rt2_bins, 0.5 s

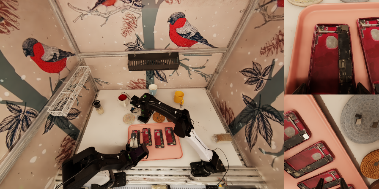R 318 40 104, -1 -1 -100, 83 -56 0, 21. L 189 133 18, 71 -7 -70, -10 -99 0, 66. Camera -104 80 863, 67 -4 -74, -11 -99 -4

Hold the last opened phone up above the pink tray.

0 128 128 128 128 128 128 196 130 122 144 112 123 127 186
